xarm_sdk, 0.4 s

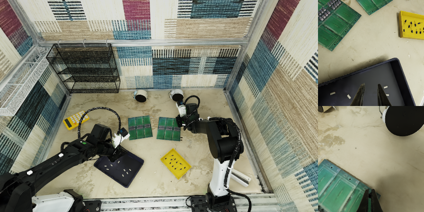R 475 -197 37, 69 29 -66, 38 -93 -1, 4. L 232 109 95, 23 -57 -79, -75 -62 22, 19. Camera -127 -61 884, 63 -1 -77, -3 -100 -1
right.set_servo_cartesian([474.8, -196.6, 37.0, -179.2, -48.7, 21.5])
right.set_gripper_position(36)
left.set_servo_cartesian([232.0, 109.2, 95.4, 164.2, -35.2, -41.5])
left.set_gripper_position(173)

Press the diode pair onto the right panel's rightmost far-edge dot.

right.set_servo_cartesian([472.7, -197.3, 23.5, -178.9, -47.1, 21.3])
right.set_gripper_position(0)
left.set_servo_cartesian([231.5, 109.3, 94.9, 164.2, -35.2, -41.5])
left.set_gripper_position(167)
